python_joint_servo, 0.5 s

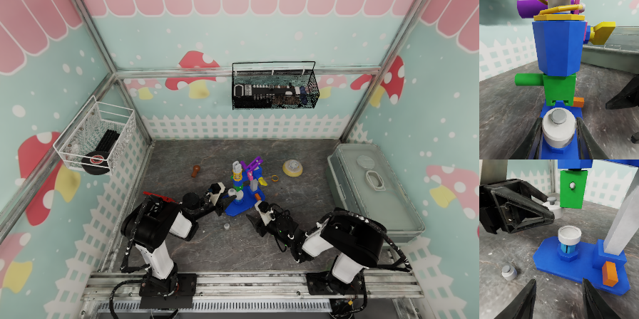R joints 53 98 16 67 7 3, 249 -14 81, 68 69 -26, 71 -70 0, 49. L joints -21 102 19 76 36 4, 317 80 116, 55 -83 -9, -84 -55 0, 33. Camera -115 47 883, 63 -1 -78, -1 -100 0
right.servo_j([0.917, 1.717, 0.276, 1.166, 0.130, 0.052])
right.gripper.move(0.049)
left.servo_j([-0.363, 1.788, 0.339, 1.328, 0.630, 0.070])
left.gripper.move(0.033)

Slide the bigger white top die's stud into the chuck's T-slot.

right.servo_j([0.917, 1.717, 0.275, 1.172, 0.130, 0.052])
right.gripper.move(0.050)
left.servo_j([-0.390, 1.776, 0.364, 1.275, 0.595, 0.064])
left.gripper.move(0.021)
